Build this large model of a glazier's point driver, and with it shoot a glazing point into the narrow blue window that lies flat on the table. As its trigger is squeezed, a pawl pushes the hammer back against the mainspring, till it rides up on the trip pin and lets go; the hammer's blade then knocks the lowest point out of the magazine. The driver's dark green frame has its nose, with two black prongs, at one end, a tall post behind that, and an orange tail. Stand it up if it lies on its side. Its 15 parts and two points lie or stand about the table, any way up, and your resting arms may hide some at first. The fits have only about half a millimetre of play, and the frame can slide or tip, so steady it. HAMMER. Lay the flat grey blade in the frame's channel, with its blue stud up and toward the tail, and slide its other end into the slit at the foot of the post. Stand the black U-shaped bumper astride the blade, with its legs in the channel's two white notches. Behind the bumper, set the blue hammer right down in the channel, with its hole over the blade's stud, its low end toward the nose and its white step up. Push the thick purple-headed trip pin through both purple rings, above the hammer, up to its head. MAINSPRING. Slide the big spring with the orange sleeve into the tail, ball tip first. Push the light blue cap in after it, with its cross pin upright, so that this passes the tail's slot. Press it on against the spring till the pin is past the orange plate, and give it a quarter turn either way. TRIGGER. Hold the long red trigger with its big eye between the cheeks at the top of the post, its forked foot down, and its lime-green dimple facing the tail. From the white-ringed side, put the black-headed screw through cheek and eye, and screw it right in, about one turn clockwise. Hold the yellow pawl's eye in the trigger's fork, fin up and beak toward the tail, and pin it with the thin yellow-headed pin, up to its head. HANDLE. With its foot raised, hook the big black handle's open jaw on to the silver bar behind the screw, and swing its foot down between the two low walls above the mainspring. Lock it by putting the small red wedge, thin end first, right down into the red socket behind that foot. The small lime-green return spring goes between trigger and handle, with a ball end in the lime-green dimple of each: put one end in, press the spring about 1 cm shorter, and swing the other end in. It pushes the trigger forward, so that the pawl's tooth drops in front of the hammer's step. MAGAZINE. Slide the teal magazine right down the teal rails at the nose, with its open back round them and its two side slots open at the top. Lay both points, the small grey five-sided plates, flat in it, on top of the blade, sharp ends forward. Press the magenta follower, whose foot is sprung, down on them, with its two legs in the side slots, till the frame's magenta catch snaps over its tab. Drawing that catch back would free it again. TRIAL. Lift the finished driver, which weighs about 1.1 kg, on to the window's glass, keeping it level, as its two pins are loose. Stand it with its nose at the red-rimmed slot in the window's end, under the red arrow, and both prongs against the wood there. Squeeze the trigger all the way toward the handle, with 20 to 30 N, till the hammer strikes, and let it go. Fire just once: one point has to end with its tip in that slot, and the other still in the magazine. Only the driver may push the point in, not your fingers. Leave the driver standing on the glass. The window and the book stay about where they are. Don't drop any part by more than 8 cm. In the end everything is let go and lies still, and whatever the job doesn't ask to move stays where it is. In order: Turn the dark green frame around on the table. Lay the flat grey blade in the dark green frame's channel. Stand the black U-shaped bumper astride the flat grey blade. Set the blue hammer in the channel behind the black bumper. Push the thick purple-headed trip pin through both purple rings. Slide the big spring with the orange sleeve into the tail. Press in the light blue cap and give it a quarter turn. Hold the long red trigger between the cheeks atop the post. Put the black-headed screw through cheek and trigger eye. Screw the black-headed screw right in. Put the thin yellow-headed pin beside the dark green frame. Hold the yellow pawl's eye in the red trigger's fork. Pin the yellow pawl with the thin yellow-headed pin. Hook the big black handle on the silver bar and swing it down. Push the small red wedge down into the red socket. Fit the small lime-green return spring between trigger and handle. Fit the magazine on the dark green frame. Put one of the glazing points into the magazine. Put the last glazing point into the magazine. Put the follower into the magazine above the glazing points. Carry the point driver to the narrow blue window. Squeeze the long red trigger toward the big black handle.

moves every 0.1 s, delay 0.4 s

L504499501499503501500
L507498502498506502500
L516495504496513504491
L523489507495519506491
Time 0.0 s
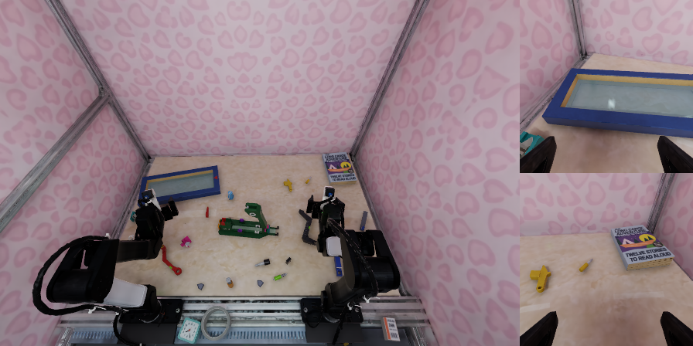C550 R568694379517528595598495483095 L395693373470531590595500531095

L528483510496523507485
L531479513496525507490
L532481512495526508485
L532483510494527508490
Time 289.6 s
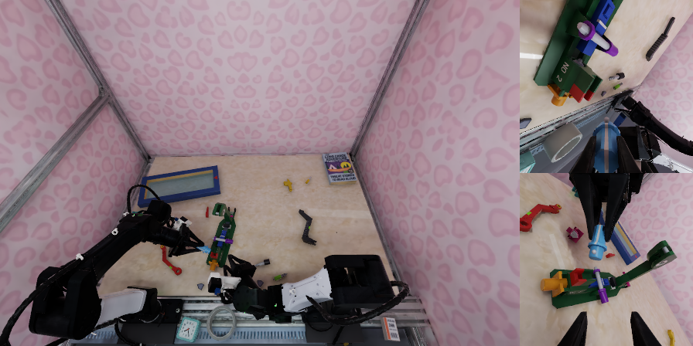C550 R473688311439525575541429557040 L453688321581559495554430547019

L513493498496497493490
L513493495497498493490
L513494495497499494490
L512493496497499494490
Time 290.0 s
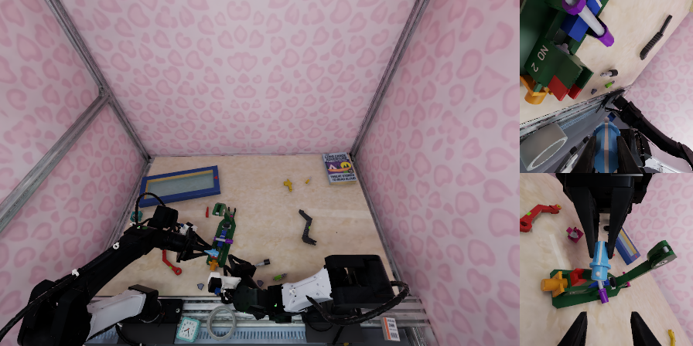C550 R473688311439525575542429557040 L458688320584555498547430554019

L512494496498499495490
L510495497498499495490
L507495498499500496490
L504495500499500497490
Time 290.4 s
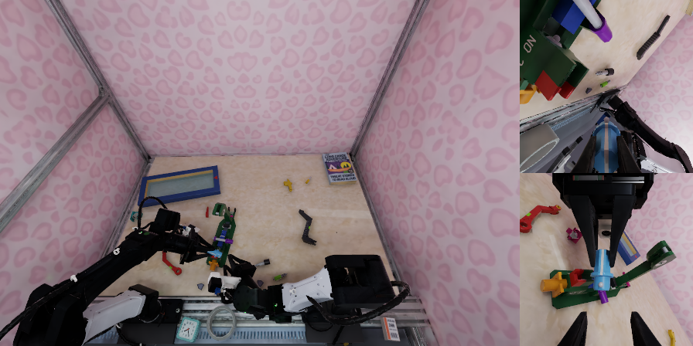C550 R473688311439525575542429557040 L462688318585552498544430557019

L503495500
L502496499
L502496499
L502496499
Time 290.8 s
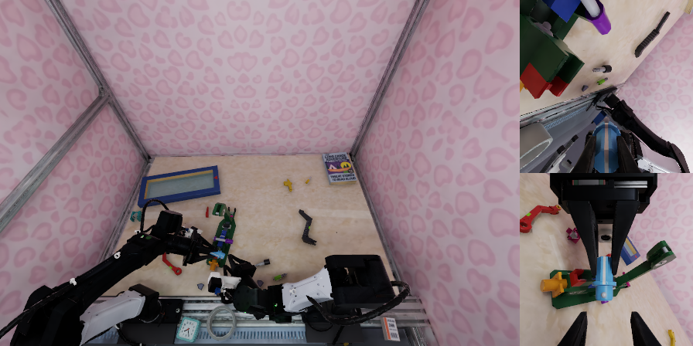C550 R473688311439525575542429557040 L464688318586550499542430559019

L502496499
L502496499
L502497499
L501497499
L501498500
hold
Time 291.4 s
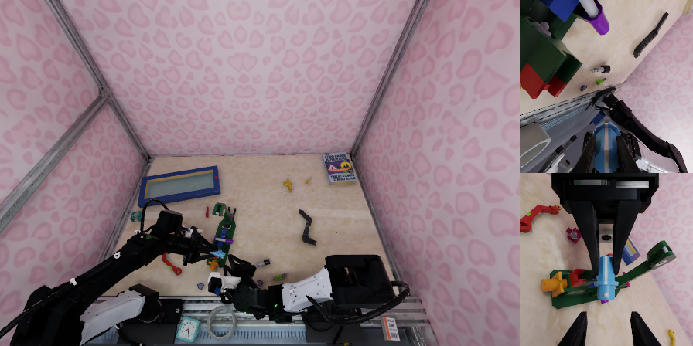C550 R473688311439525575542429557040 L464688318587550499541430559019

hold
hold
R499500502
R499500504
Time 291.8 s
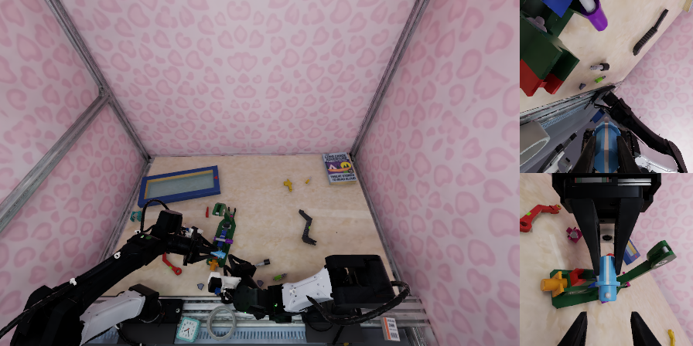C550 R473688311439525575542429557040 L464687317587549498541430559019

R496501504
R494501505
R492501507
R490501508
R488501507
R486499507
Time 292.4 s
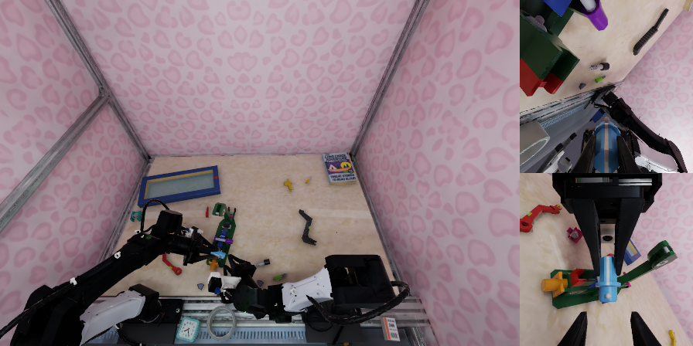C550 R473688312439525575541429557040 L464687317587549498541430559019

R486496505
R486494505501499503500
R486494506501499503500
R486495506
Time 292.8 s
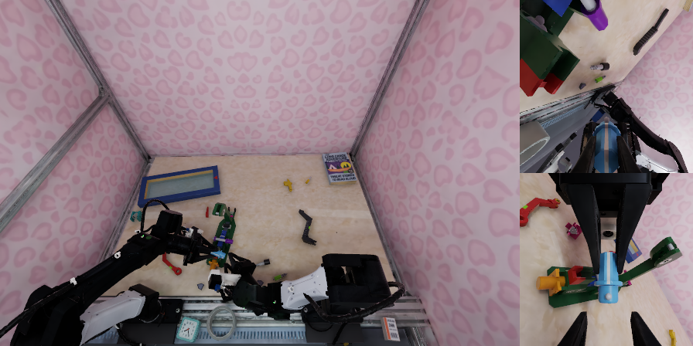C550 R473690314440527575540429558040 L464687317587549497541430559019

R487495505
R488494503
R490494502
R490493502
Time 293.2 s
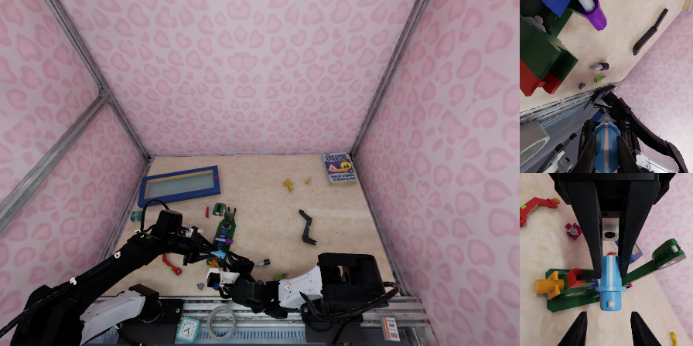C550 R471691316440527575540429558040 L464687318587549498541430559019

R491494502
R491494502
R492495502
R495497501
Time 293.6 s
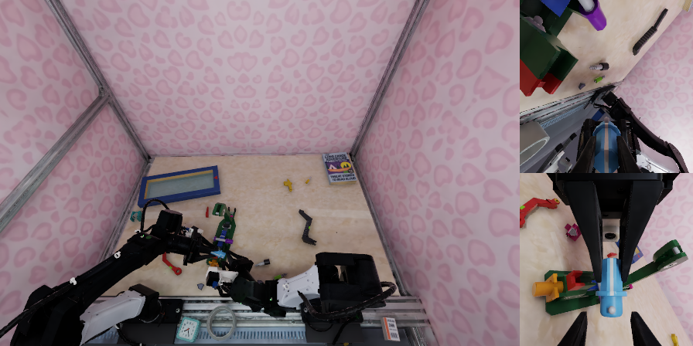C550 R471691316439527575540429558040 L464687318587549498541430559019

R498498500
hold
hold
hold
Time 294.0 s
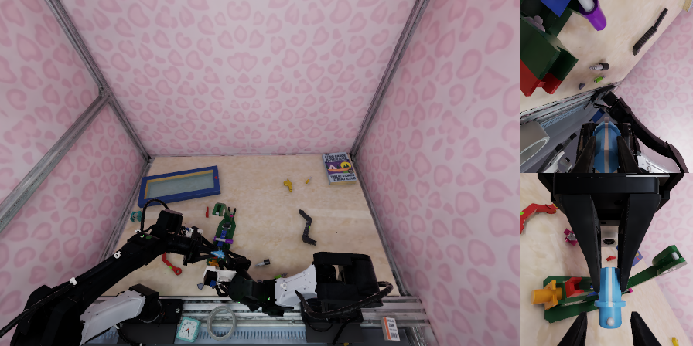C550 R468689316439525575541429557040 L464687318587549498541430559020

R500500500500500500460
R500500500500500500460
R500500500500500500481
R500500500499500500482
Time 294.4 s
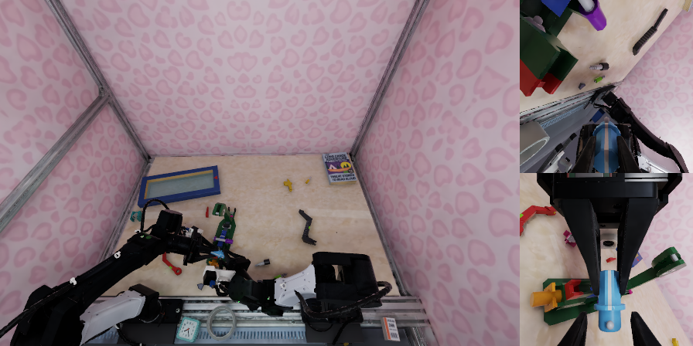C550 R468689316438525575541429557040 L464687318587549498541430559020

R500500500499500500482
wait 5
L500500500501500500514
L500500500501500500514
L500500500501500500512
hold
R502498500
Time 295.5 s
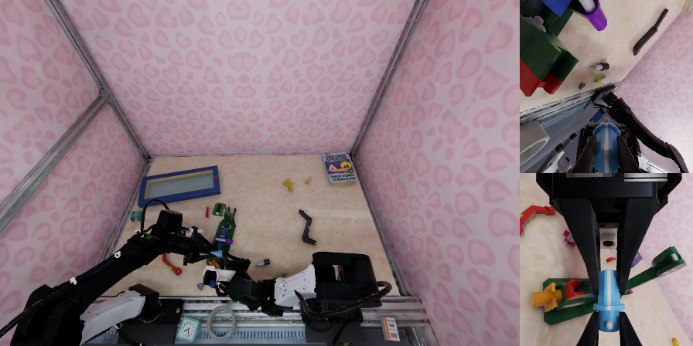C550 R468689316439525575541429558019 L464687318587549498541430559020

R501498500
R501498500
R501498500
R501498501
